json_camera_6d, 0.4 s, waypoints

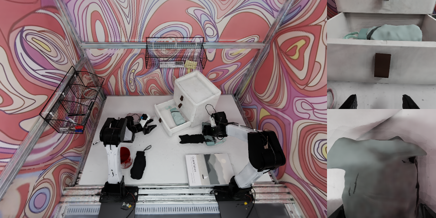R 312 161 976, -14 26 96, 98 14 11, 76. L -73 103 1008, 87 -24 43, 47 67 -57, 47. Camera 882, 0 -64 -77
{"right": {"position": [0.312, 0.161, 0.976], "rotation": [0.103, -0.957, 0.270, 0.985, 0.136, 0.107], "gripper": 0.076}, "left": {"position": [-0.073, 0.103, 1.008], "rotation": [0.153, -0.703, -0.695, 0.471, 0.670, -0.574], "gripper": 0.047}}

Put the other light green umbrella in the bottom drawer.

{"right": {"position": [0.312, 0.160, 0.976], "rotation": [0.103, -0.959, 0.266, 0.985, 0.136, 0.109], "gripper": 0.068}, "left": {"position": [-0.073, 0.103, 1.008], "rotation": [0.153, -0.703, -0.694, 0.469, 0.670, -0.575], "gripper": 0.048}}
